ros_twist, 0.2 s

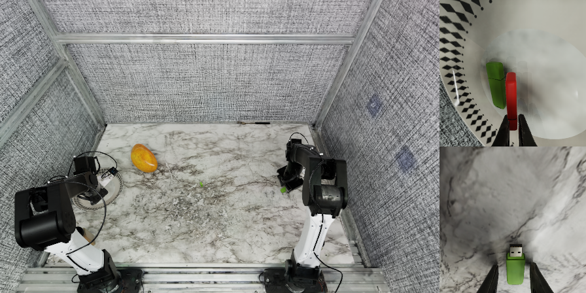R 354 -344 17, -2 0 -100, -89 -46 2, 33. L 320 467 35, 29 39 -87, -49 -72 -49, 7. Camera -138 -56 893, 64 0 -77, 0 -100 0

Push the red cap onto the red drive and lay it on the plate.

right_twist: {linear: {x: 0.002, y: -0.002, z: 0.003}, angular: {x: 0.00, y: 0.00, z: 0.00}}
right_gripper: {position: 0.033}
left_twist: {linear: {x: 0.000, y: 0.001, z: -0.002}, angular: {x: 0.00, y: 0.00, z: 0.00}}
left_gripper: {position: 0.000}
